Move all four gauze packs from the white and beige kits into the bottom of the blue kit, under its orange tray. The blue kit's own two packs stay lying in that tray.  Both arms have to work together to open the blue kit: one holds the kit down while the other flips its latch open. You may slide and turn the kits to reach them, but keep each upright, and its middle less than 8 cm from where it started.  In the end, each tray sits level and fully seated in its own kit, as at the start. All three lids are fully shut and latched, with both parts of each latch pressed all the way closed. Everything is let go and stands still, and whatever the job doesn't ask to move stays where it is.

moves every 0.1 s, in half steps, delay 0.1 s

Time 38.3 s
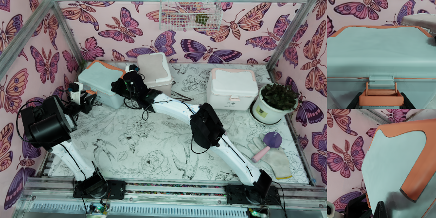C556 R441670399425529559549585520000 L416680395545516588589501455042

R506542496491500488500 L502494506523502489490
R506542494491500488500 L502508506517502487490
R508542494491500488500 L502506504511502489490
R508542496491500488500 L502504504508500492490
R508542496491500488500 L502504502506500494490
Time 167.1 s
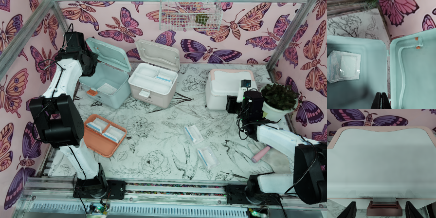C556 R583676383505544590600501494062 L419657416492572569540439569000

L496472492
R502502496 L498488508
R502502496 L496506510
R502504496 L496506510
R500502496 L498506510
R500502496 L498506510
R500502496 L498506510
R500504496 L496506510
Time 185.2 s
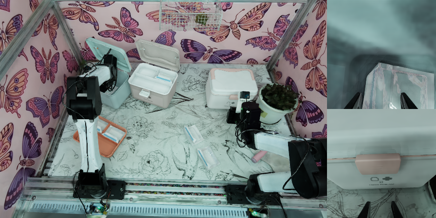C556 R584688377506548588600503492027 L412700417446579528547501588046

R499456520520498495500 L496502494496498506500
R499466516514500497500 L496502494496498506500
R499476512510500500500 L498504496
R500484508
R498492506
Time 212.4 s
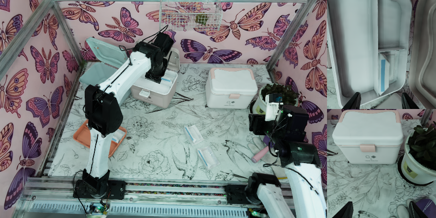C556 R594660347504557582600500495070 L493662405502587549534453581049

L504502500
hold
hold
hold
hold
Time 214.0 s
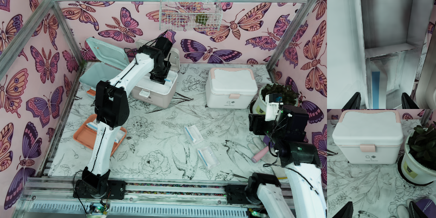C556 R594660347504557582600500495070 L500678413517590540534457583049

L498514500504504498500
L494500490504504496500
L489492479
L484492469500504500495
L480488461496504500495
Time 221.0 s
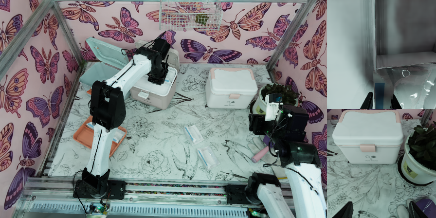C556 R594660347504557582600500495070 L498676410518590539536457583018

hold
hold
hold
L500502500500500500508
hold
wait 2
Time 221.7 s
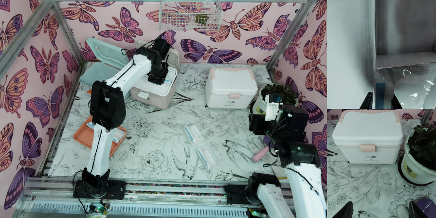C556 R594660347504557582600500495070 L498676410518590540535457583019

hold
L500502498500500500509
hold
hold
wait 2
L498498498500502500514
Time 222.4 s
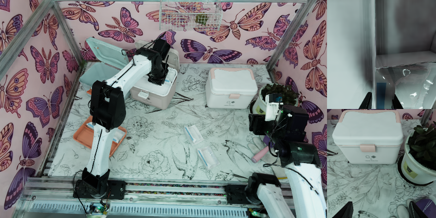C556 R594660347504557582600500495070 L498677410518590540535457583021

hold
L500492500502502500495
L504484506504502500487
L502484506504502500492
L502486504
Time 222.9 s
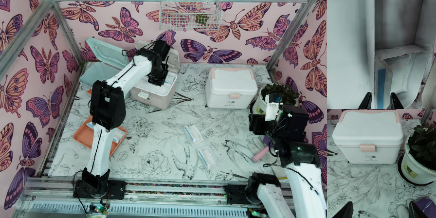C556 R594660347504557582600500495070 L498678410517591539535457584022

L502490504
L502494502
L502496504502502500504
L502498504
L502498504
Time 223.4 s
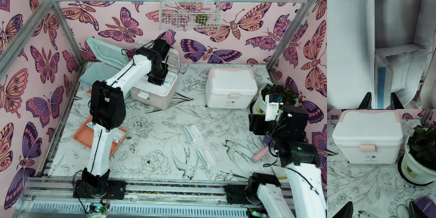C556 R594660347504557582600500495070 L498677410517591538535458584023

L502498504
L502498504
L502498504
L502498504502500498505
L502498504502500498505
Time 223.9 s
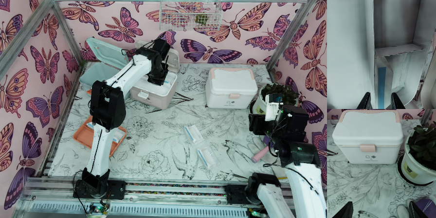C556 R594660347504557582600500495070 L498677410517591538536458583025

L502498504
hold
hold
hold
hold
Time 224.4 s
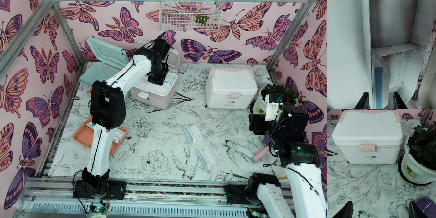C556 R594660347504557582600500495070 L498677410518590539536457583029

hold
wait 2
L500504506504502500511
L503506514508504498511
L503516512506504498506
L500518508
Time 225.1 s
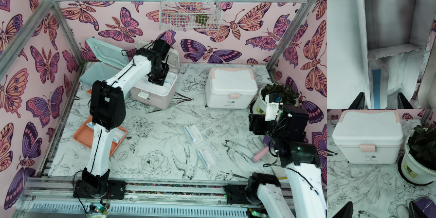C556 R594660347504557582600500495070 L498678411519590540536456582039

L500518502
L498522496500502500500
L498510494
L498500496
L496500490
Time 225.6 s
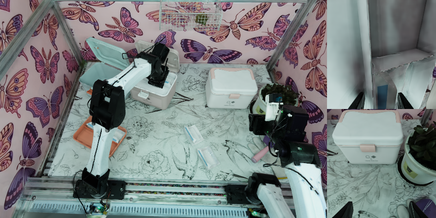C556 R594660347504557582600500495070 L498682412519589541537455581039

L495500486
L491500482
L489502477496500502500
L489496477
L489492475494500504500
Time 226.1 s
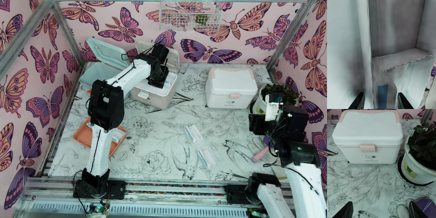C556 R594660347504557582600500495070 L498682412520588542536453581039

L489488475494500504500
L489482475494500504500
L489476475
L489472475
L489468475498500502495
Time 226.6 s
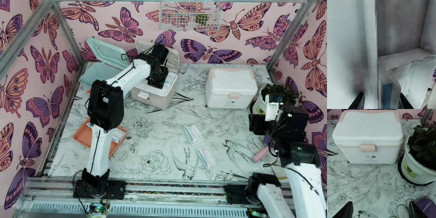C556 R594660347504557582600500495070 L498682411520589541537455581039

L489464475500500500495
L489464475500500500492
L487470471500500500495
L489480475
L491486478
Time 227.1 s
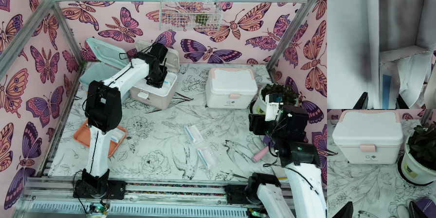C556 R594660347504557582600500495070 L497679409520589541536454581031

L493488482
L495488484
L495490484
L495488484
L495490486
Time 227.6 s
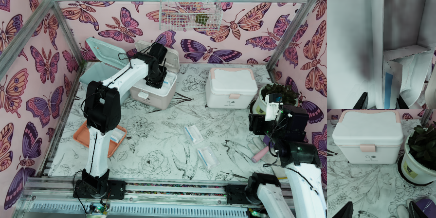C556 R594660347504557582600500495070 L496679408520589541537454581031

L498490490
L500492496
L502494498
hold
hold
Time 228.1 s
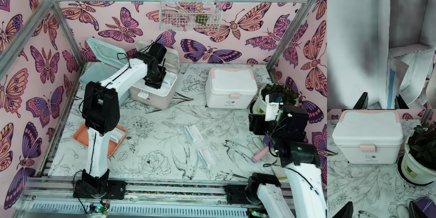C556 R594660347504557582600500495070 L495678406519589540537455582031

hold
L500500506500500500492
L502500508500500502492
L507500514500500500489
L509498520500500500492
L509504520500500500495
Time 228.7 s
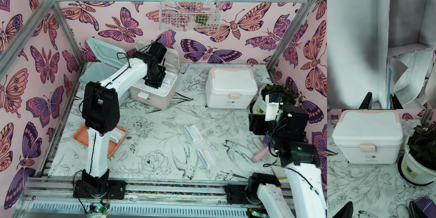C556 R594660347504557582600500495070 L496676406520589541537455581019

L507516514
L504532508494500504500
L504534508494500504500
L504534510
L504534510
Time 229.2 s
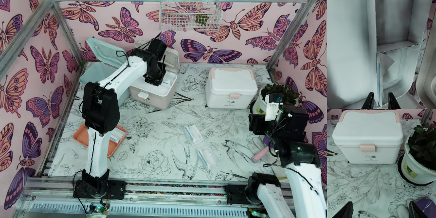C556 R594660347504557582600500495070 L496673407520588542536453581016

L504528508
L502514506
L500498506
L500492504
L500494502
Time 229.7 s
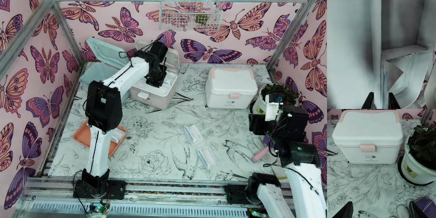C556 R594660347504557582600500495070 L497678408519590540537456582016

hold
hold
L500500500500500500484
L500500500500500500484
hold
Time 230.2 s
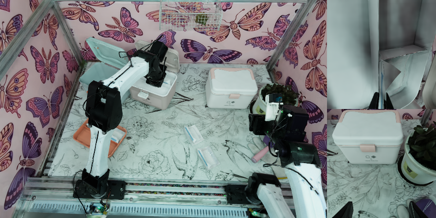C556 R594660347504557582600500495070 L496677409519590540537456582003

hold
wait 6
L496476494
L493452486
L496422490506500498500
L496402494512500495500
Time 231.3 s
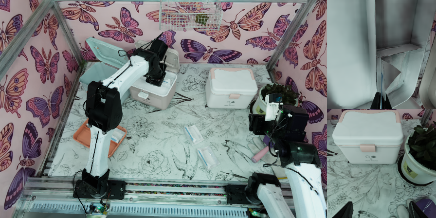C556 R594660347504557582600500495070 L496674409519589541537455581001

L484384469516500493500
L473370439516502491500
L454366412514504493500
L445370401512506493500
L429394403508510498500
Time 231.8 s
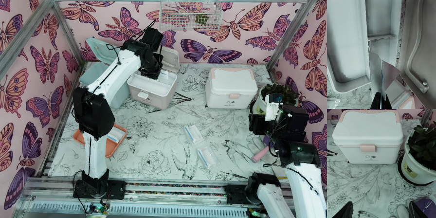C556 R594660347504557582600500495070 L493654402523584549535446577001

L421418410502512500500
L406438422498514500500
L398446431498516500500
L393462441500518500500
L393472449500520500500
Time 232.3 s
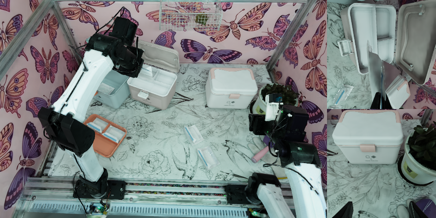C556 R594660347504557582600500495070 L475636389525582552536442573001

L386486466502520498500
L383494480504518498500
L386506498506516500500
L397510513510516500500
L411528530508514500500
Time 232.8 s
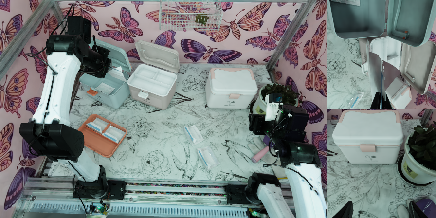C556 R594660347504557582600500495070 L446634387525581553536442573001

L418550550506512498500
L437570561500512498500
L451578564498512496500
L470558550500510496500
L482540537504508496500
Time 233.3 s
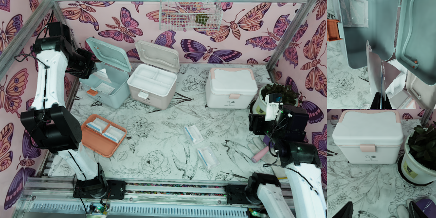C556 R594660347504557582600500495070 L429645395525583550537444574001

L493518522506506496500
L499506514506506496500
L502504508506506496500
L502504506504506496500
L502504506504504496500
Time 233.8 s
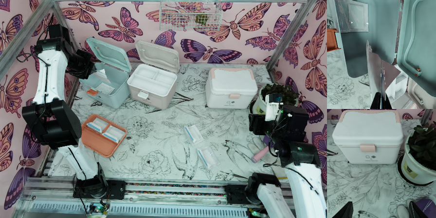C556 R594660347504557582600500495070 L427648398526582550538443573001

L502504506502504496500
L502506504
L502506504
L502504502
hold
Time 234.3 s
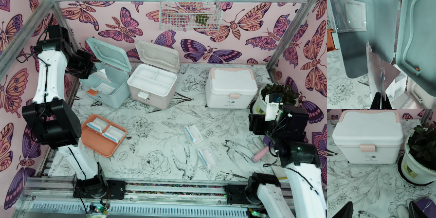C556 R594660347504557582600500495070 L428649399528581551538442572001

hold
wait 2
L510526540506498502500
L522552579514496503500
L535580596512498501500
L545592600510498502500
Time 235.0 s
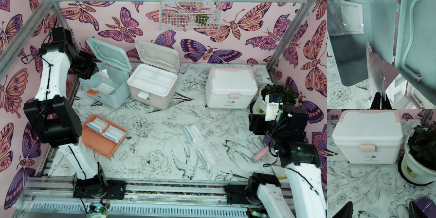C556 R594660347504557582600500495070 L429655404528581552538441571001

L536584586510498502500
L528576575512496503500
L517578553508494502500
L514584535506496502500
L506592500490494504500
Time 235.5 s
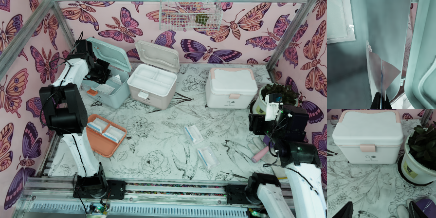C556 R594660347504557582600500495070 L436676416530580551540441570001

L499594470478494509500
L490564462469494516500
L484540461465496522500
L487522477465498522500
L489512489471500521500
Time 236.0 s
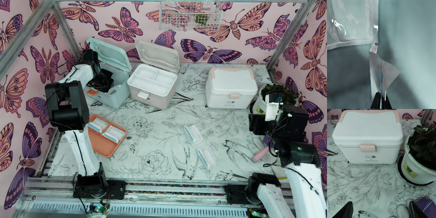C556 R594660347504557582600500495070 L435690412525588541541452578001

L496500492481502517500
L497496488487500513500
L499498484490500508500
L500498490492500506500
L502496494494500504500
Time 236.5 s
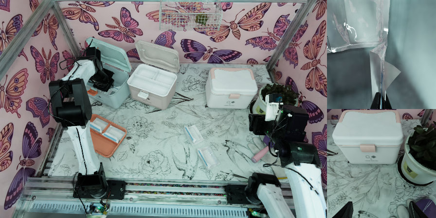C556 R594660347504557582600500495070 L434691412519593533544462582001

L502496496
L502496498
L502498498
hold
hold
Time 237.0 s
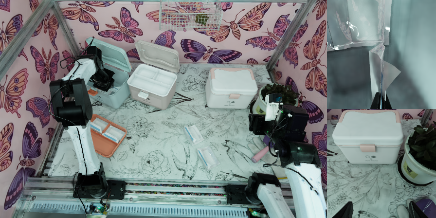C556 R594660347504557582600500495070 L434690411518594531544465582001

hold
hold
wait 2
L500498502502500500515
L500498500502500500515
L500498500502500500511
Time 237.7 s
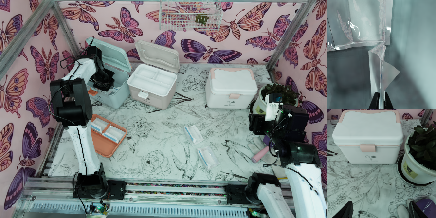C556 R594660347504557582600500495070 L434691411517594530544465583009

hold
hold
hold
L504498500502500498515
L510498500500502494515
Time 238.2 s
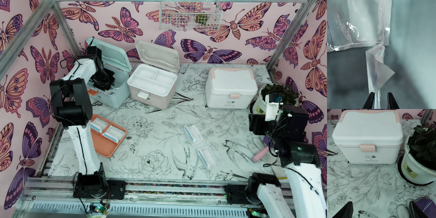C556 R594660347504557582600500495070 L434691411517594531545465582018

L510468494506502490509
L509440488509502488500
L501402482515502487500
L493368476521500489500
L489354473526498493500
